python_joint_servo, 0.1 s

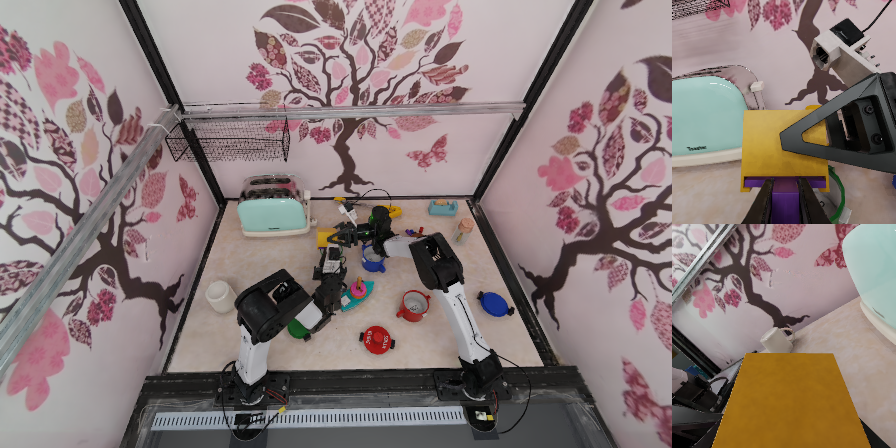R joints 26 146 97 52 -74 40, 437 86 132, -17 99 2, 79 15 -59, 66. L joints -48 112 34 75 -51 8, 369 93 132, 100 6 -1, 6 -98 -18, 15. Camera -139 68 879, 65 0 -76, -2 -100 -1
right.servo_j([0.461, 2.540, 1.696, 0.908, -1.292, 0.697])
right.gripper.move(0.066)
left.servo_j([-0.838, 1.946, 0.586, 1.313, -0.890, 0.136])
left.gripper.move(0.015)

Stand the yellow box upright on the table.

right.servo_j([0.457, 2.534, 1.685, 0.910, -1.277, 0.679])
right.gripper.move(0.025)
left.servo_j([-0.841, 1.939, 0.585, 1.327, -0.879, 0.149])
left.gripper.move(0.000)
